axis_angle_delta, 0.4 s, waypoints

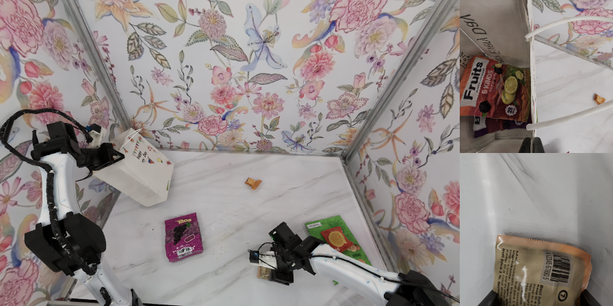R 171 -119 18, 1 30 -95, 100 -9 -1, 59. L 446 446 279, 66 -34 -67, 6 -87 49, 4. Camera -44 23 834, 69 3 -72, 5 -100 0

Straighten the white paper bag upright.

right position: 0.0 0.0 4.0; rotation: 0.44 -0.80 -0.41 0.2; gripper: 5.7
left position: 0.1 -2.0 0.0; rotation: 0.99 0.09 0.06 4.5; gripper: 0.2
